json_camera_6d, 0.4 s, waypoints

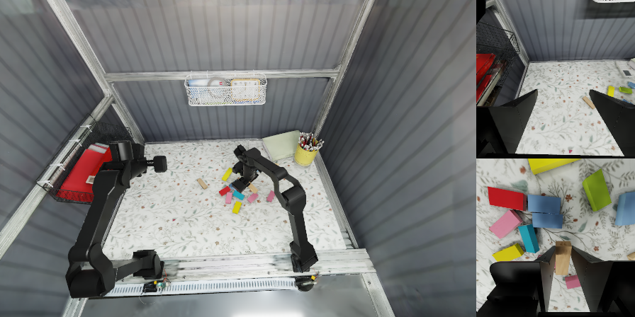R 53 131 960, 0 58 81, 68 -60 43, 21. L -369 8 754, -4 -22 97, 100 -3 3, 86. Camera 892, -2 -63 -78
{"right": {"position": [0.053, 0.131, 0.960], "rotation": [-0.735, -0.552, 0.394, 0.678, -0.595, 0.431], "gripper": 0.021}, "left": {"position": [-0.369, 0.008, 0.754], "rotation": [-0.018, -0.974, -0.226, 0.999, -0.026, 0.032], "gripper": 0.086}}

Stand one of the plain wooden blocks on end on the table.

{"right": {"position": [0.033, 0.135, 0.921], "rotation": [-0.635, -0.773, 0.004, 0.702, -0.575, 0.420], "gripper": 0.016}, "left": {"position": [-0.369, 0.008, 0.754], "rotation": [-0.018, -0.974, -0.227, 0.999, -0.026, 0.032], "gripper": 0.086}}
